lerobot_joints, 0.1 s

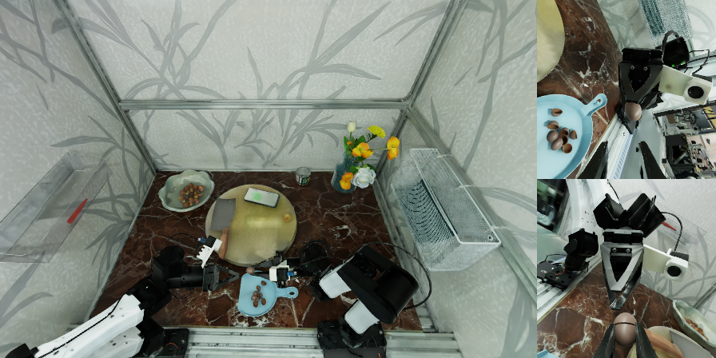R joints 37 90 12 83 -55 -25, 152 -15 182, -4 100 4, 87 2 48, 20. L joints -35 49 17 12 46 -48, 139 47 183, 9 -96 -25, -44 -26 86, 28. Camera -112 -62 888, 67 -1 -75, -3 -100 -2
{"right_j1.pos": 36.8, "right_j2.pos": 90.1, "right_j3.pos": 12.3, "right_j4.pos": 82.7, "right_j5.pos": -55.0, "right_j6.pos": -24.7, "right_grip.pos": 21, "left_j1.pos": -35.1, "left_j2.pos": 48.6, "left_j3.pos": 17.2, "left_j4.pos": 11.9, "left_j5.pos": 45.6, "left_j6.pos": -48.1, "left_grip.pos": 29}

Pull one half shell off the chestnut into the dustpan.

{"right_j1.pos": 36.8, "right_j2.pos": 89.9, "right_j3.pos": 12.2, "right_j4.pos": 82.3, "right_j5.pos": -55.0, "right_j6.pos": -24.7, "right_grip.pos": 9, "left_j1.pos": -36.9, "left_j2.pos": 50.0, "left_j3.pos": 17.3, "left_j4.pos": 16.7, "left_j5.pos": 42.4, "left_j6.pos": -49.2, "left_grip.pos": 29}
